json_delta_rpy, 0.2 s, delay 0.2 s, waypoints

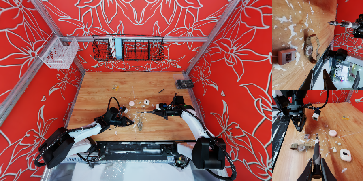R 240 -152 145, 8 89 -45, 100 -10 -1, 16. L 166 23 78, 2 -88 -47, -3 -47 88, 22. Camera -3 -15 850, 51 1 -86, 4 -100 1

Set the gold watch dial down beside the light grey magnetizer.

{"right": {"position": {"x": 8.8, "y": 30.4, "z": -60.0}, "rotation": {"roll": -0.7, "pitch": 0.5, "yaw": 1.6}, "grip": 0.00}, "left": {"position": {"x": -1.2, "y": -1.9, "z": -0.5}, "rotation": {"roll": 0.7, "pitch": 1.1, "yaw": -0.4}}}
